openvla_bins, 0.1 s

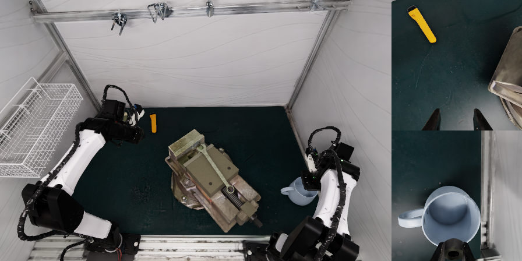R 438 200 749, 20 38 90, 98 -8 -18, 18. L -240 19 839, 27 12 96, 91 29 -29, 36. Camera 870, -4 -63 -78

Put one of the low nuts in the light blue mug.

128 129 130 128 128 128 0 128 128 128 128 128 128 100
